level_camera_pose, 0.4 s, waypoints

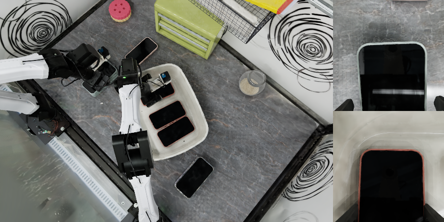R -43 884 306, 48 85 20, 41 -1 -91, 74. L -282 846 363, 23 94 25, 75 -1 -66, 93. Camera 902, 0 97 24, 100 0 0
R489721326548585520541499409074 L430711341523594525575499434093

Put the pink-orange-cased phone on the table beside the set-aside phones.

R489707326548585521541499409062 L432701343522594525575499434094
